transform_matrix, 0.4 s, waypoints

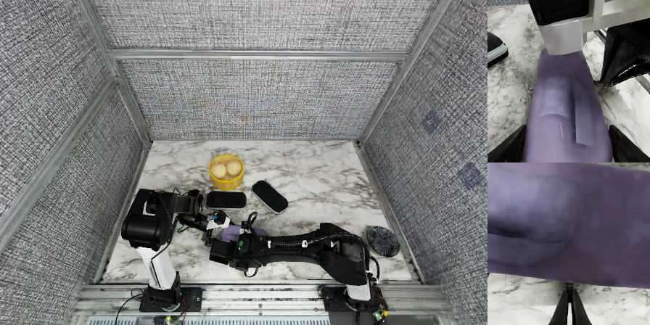R 134 57 28, 31 -3 -95, -3 -100 2, 4. L 214 121 37, -21 -88 -44, -97 23 0, 82. Camera -121 68 877, 64 -1 -77, 0 -100 0
right matrix: 0.951 -0.033 0.308 0.134 -0.026 -0.999 -0.026 0.057 0.308 0.016 -0.951 0.028; gripper: 0.004
left matrix: -0.105 -0.972 -0.210 0.214 -0.422 0.235 -0.876 0.121 0.900 -0.003 -0.435 0.037; gripper: 0.082

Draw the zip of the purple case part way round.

right matrix: 0.932 -0.122 0.342 0.142 -0.115 -0.993 -0.041 0.074 0.344 -0.001 -0.939 0.026; gripper: 0.000
left matrix: -0.105 -0.972 -0.210 0.213 -0.422 0.235 -0.876 0.121 0.900 -0.003 -0.435 0.037; gripper: 0.061
